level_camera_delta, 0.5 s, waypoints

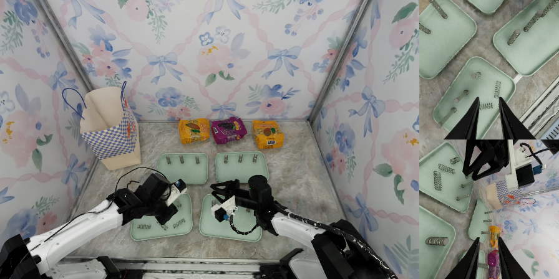R -5 725 365, -88 25 41, -8 -92 38, 31. L -164 766 314, 33 89 31, 67 1 -74, 32. Camera 878, -3 76 64, 100 3 0

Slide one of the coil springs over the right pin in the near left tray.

R499500499537490483501 L497524471496513503501
